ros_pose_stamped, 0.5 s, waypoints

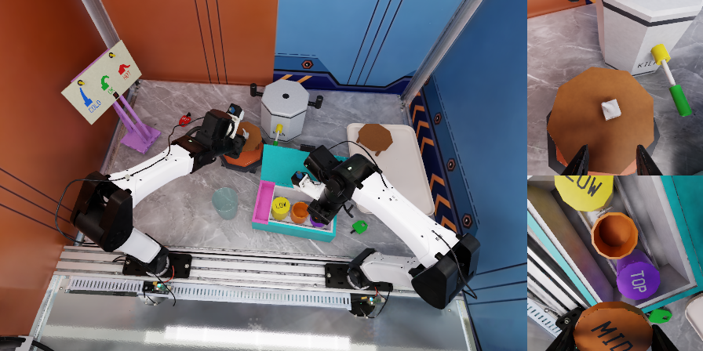R 153 -172 157, 3 5 -100, 81 -58 0, 57. L 377 90 161, 66 -34 -67, -41 -91 6, 39. Camera -141 -9 913, 46 1 -89, 6 -100 2
right_pose: {position: {x: 0.1528, y: -0.1720, z: 0.1572}, orientation: {x: -0.889, y: -0.457, z: -0.026, w: 0.015}}
right_gripper: {position: 0.0571}
left_pose: {position: {x: 0.3771, y: 0.0898, z: 0.1607}, orientation: {x: 0.896, y: -0.179, z: 0.390, w: 0.112}}
left_gripper: {position: 0.0391}

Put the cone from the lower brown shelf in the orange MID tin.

right_pose: {position: {x: 0.1526, y: -0.1722, z: 0.1572}, orientation: {x: -0.889, y: -0.457, z: -0.026, w: 0.014}}
right_gripper: {position: 0.0540}
left_pose: {position: {x: 0.3868, y: 0.0830, z: 0.1613}, orientation: {x: 0.931, y: -0.112, z: 0.344, w: 0.047}}
left_gripper: {position: 0.0404}
